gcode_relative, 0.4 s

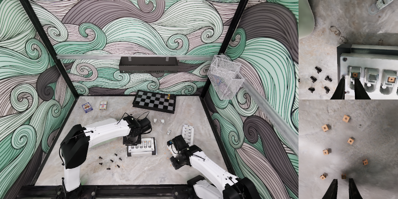R 157 -234 27, 18 10 -98, 47 -88 0, 18. L 248 36 86, 16 15 -97, 9 -99 -14, 15. Camera -123 -65 854, 69 -1 -72, 0 -100 1

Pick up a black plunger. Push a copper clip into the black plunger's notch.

T1 G91 G1 X-0.1 Y-0.3 Z0.0 A0.0 B0.1 C0.1 S19.2
T2 G91 G1 X-41.2 Y31.3 Z2.4 A-3.5 B2.1 C13.6 S15.0
